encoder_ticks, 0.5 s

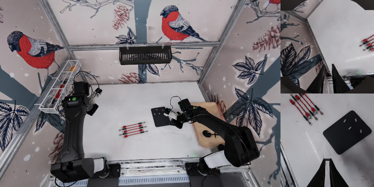R joints 18 86 54 -41 -22 -39, 271 -146 95, 13 46 -88, 88 -46 -11, 12. L joints 9 77 89 -74 -7 40, 295 374 286, 44 21 -87, -40 -83 -40, 19. Camera -101 73 891, 64 0 -77, -2 -100 -1
2254,3024,2659,1584,1794,1601,12,2154,2923,3063,1208,1967,2508,19

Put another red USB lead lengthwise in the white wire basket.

2205,2914,2616,1596,1626,1445,0,2055,2905,2936,1288,2064,2548,20
